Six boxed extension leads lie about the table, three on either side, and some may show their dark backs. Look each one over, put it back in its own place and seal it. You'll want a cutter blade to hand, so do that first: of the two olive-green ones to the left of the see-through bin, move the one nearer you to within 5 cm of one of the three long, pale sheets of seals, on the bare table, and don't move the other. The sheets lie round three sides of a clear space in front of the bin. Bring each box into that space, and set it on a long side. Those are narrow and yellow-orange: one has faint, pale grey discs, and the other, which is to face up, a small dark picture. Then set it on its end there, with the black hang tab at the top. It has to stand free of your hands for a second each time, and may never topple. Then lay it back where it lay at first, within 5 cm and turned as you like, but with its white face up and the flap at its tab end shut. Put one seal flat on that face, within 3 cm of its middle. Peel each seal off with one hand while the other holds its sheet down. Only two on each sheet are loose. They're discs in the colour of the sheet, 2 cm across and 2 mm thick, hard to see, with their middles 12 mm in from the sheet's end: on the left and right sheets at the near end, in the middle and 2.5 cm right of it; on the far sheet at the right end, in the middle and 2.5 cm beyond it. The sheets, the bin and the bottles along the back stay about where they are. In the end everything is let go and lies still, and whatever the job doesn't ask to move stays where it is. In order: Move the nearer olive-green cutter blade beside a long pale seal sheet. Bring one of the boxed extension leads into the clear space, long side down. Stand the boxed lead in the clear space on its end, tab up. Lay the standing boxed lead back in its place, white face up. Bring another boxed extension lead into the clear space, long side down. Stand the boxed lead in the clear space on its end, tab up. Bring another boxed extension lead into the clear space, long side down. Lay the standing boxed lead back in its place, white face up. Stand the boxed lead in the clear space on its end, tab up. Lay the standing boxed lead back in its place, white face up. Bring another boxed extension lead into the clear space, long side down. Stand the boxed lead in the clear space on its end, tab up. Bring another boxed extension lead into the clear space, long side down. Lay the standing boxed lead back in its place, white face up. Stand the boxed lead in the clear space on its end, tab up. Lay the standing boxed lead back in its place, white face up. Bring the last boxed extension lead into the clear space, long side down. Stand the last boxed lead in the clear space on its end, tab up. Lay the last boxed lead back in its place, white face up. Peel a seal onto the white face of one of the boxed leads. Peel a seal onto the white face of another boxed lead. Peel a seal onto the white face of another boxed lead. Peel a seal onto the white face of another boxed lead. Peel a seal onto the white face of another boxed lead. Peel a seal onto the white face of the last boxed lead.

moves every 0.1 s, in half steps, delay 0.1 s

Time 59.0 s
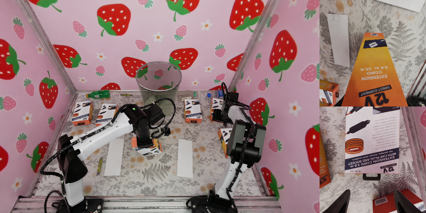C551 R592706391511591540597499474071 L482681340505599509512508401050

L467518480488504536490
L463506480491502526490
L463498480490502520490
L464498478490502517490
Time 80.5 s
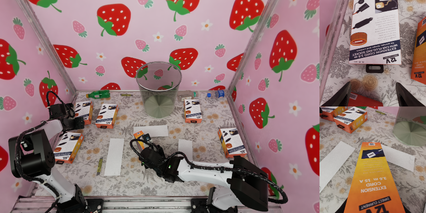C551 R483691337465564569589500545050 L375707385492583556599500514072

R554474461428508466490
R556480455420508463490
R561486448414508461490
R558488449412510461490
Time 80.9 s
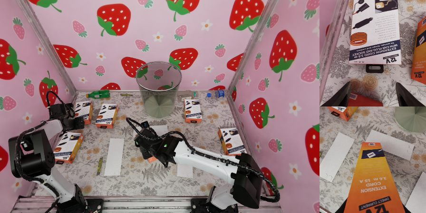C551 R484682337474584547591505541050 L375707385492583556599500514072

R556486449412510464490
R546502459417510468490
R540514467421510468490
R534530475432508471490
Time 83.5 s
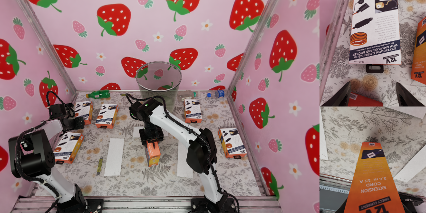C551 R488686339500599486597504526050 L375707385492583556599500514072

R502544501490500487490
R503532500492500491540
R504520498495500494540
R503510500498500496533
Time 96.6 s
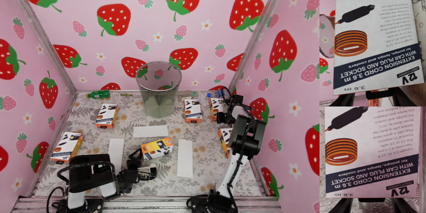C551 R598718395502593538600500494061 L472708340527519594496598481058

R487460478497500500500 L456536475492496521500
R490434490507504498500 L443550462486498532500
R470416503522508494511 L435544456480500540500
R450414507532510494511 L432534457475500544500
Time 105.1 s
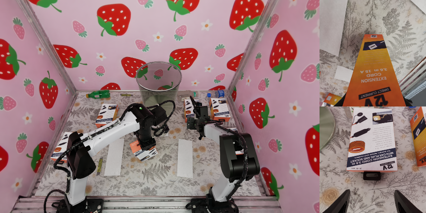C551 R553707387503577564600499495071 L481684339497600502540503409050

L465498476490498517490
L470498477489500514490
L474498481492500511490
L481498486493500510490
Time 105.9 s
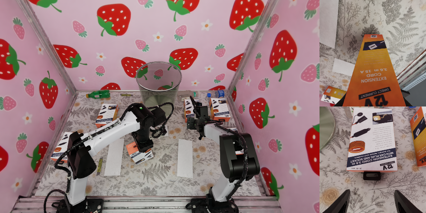C551 R553707387503577564600499495071 L476684336490599497541502409050

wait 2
L502508501499500502490
L503516502498500503490
L503528502495500506490
L503538502493500510490
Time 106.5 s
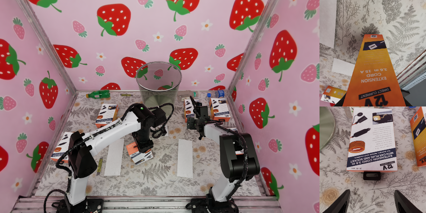C551 R553707387503577564600499495071 L476685336488599496541501409050

L502540501492500511490
L502540501492500511490
L500528500494500508540
L498516499496500505540
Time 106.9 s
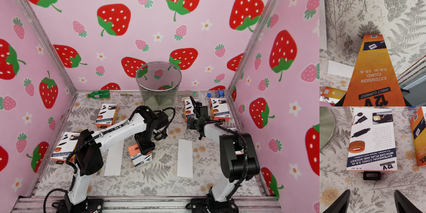C551 R553707387503577564600499495071 L477692336482598491541499409056

L500512500496500502533
L506508502498500499508
L515494506505500486500
L524480511509502474500
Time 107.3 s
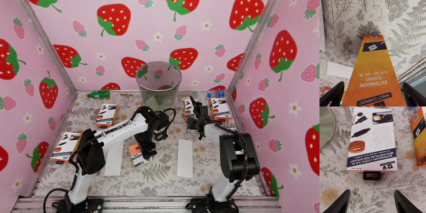C551 R553707387503577564600499495071 L477693336481598491541499409095

L517452508515502464500
L502424501518504459500
L477402490521516468493
L461400488523526480493
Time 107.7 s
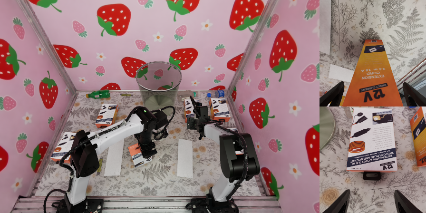C551 R553707387503577564600499495071 L478689336492600497540501408094

L460414493524544501500
L462430497527556518500
L473446502530566530500
L484450505532574534500
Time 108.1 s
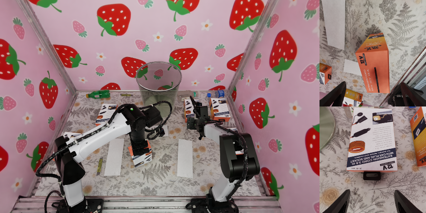C551 R553707387503577564600499495071 L473677335493599509522510403089

L486464509530576540500
L484476511526574545500
L486482512526574549500
L489484512523574552500
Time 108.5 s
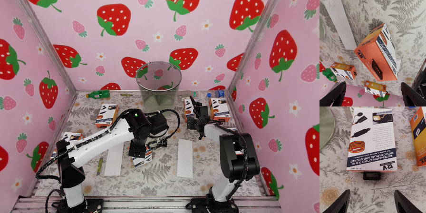C551 R553707387503577564600499495071 L473672334483595527483524404089

L495486514524572555500
L496490515525572556500
L498496516526570559500
L499502514526568562500
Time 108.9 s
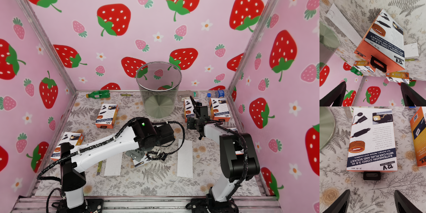C551 R553707387503577564600499495071 L474670334474586544445524420089

L502504514524564558500
L504506511522560557500
L502506507518550549500
L500504503514542541500
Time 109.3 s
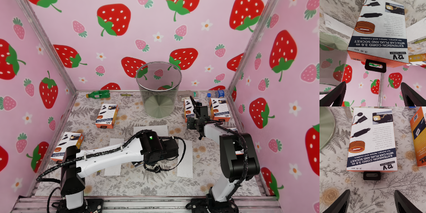C551 R553707387503577564600499495071 L475672333468573561418511444089

L498502503511528528500
L495500504507518520500
L494496505506510512500
L494496505504508508500
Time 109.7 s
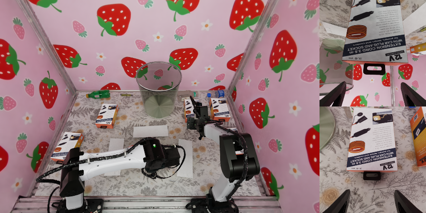C551 R553707387503577564600499495071 L475673332468567567410501456089

L494498505505506506500
L494498505504504505500
L494496505504504505500
L495496504505504504500
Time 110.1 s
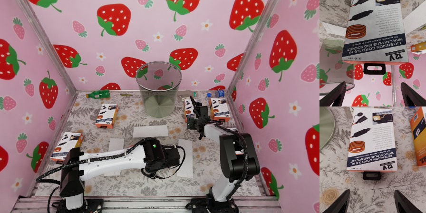C551 R553707387503577564600499495071 L475673333468566568410500457089

L493496502
L496496502
L497492500
L499490502
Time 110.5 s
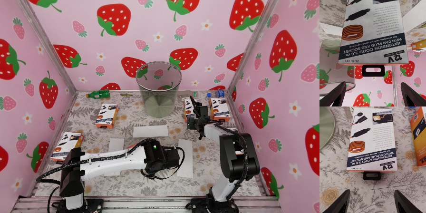C551 R553707387503577564600499495071 L475674333467564569409498458089

L498492499
L498494499
hold
hold
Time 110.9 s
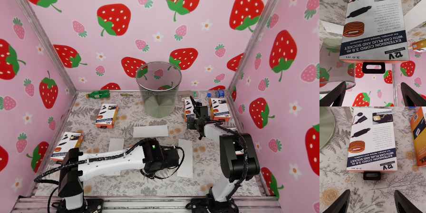C551 R553707387503577564600499495071 L475673333468564570409500459089

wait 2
R500508507 L500508503
R499516514 L500514507
R500532530502500501500 L500522513500502497476
R499544544506500502500 L502528517501502496476
R500538550509500502500 L501528518501502496487
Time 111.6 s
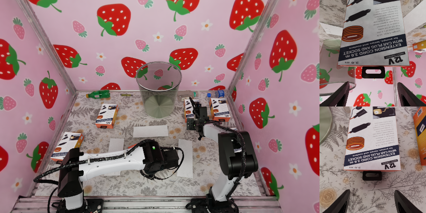C551 R553712387503579562600499496071 L474675333468564570408499460072

R503524552510500503500 L502526521
R504506548512500501500 L498520519
R503498542510500500500 L496514515501498498500
R503492532510500500500 L496504512
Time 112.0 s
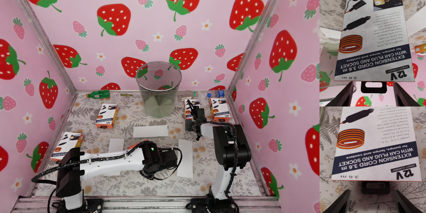C551 R552719391502579561600500496071 L474680334469564570408499461065

R505490526507500500500 L496500512
R506490522507500500500 L496498512
R504490521507500500500 L494498511
R504492518506500499500 L496498509
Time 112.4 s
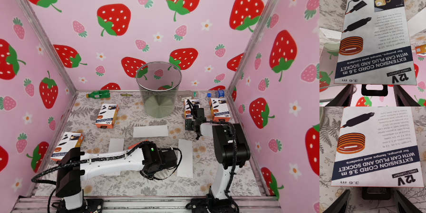C551 R552720392502579562600500496071 L474680335470564570408499461065

R506492519 L496498509
R505492516 L497498508
R504494511 L498498506
R504496505
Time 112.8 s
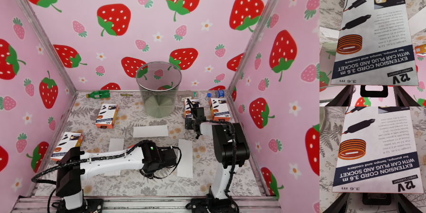C551 R552719394502577563600500497071 L474680336469564570408499460065

hold
hold
hold
R501500498500502500460 L501500498500500500462
R501502498500502500460 L500498500500500500462
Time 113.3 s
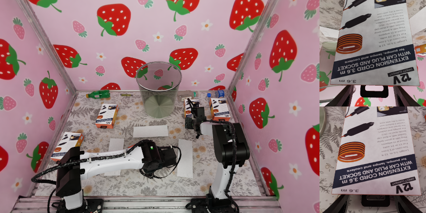C551 R552718394502577564600500497063 L474680336469564570408499460056

R501502498500500500472 L500490500500498497479
R501502498500500500488 L498480499501498496489
R501500498500500500488 L491464506501492486489
R501502498500500500488 L484448511502488477489
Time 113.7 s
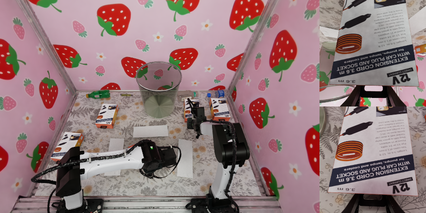C551 R552718394502577564600500497038 L474680336469564570408500460038

L466440525503474460490
L453444532502462447490
L442454541502452437490
L439466544503448430490
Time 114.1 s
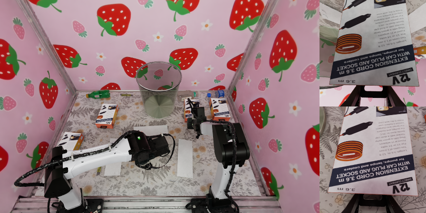C551 R552718394502577564600500496038 L466670341471567569416517449038

L441486548502448427490
L443504550501448426490
R500492497 L449520554501448426490
R500482497502500501490 L457526560502448424490
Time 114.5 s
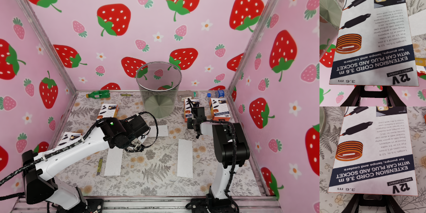C551 R552718394502577564600500496038 L451665349473573563443541429038

R489466482503498510490 L459532564505448424490
R477448468503498520490 L461534568507448420490
R453428430502494541490 L458534569512448421490
R430414403500492557490 L459530572513450422490
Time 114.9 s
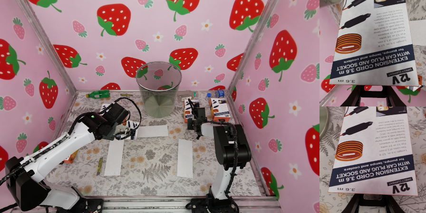C551 R551716391499577564600504497038 L435671358477580556482553417038

R415410376500488573490 L456524575516450422490
R408414363499486582490 L454520578522450421490
R396424365498482586490 L452514581524450421490
R388430376497478588490 L450508583529452422490
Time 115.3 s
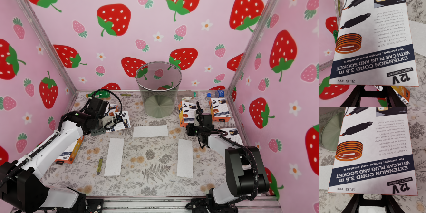C551 R541704373472571565594535502038 L420677365483584552525555420038

R374438395494472588490 L447502588534452421490
R363438410495466586490 L442504591538452423490
R351430416494458585490 L435512594538454423490
R350422417495454584490 L430516597538456426490
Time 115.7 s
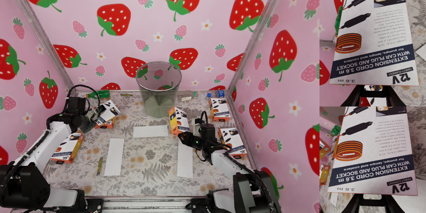C551 R525698356441556558572569508038 L403681372490582556564549441038

R358418413492452581490 L421536596534456425490
R367420408490450577490 L416548592532454427490
R384448405479450564490 L417564588526456432490
R395474406470452553490 L420574583521458436490
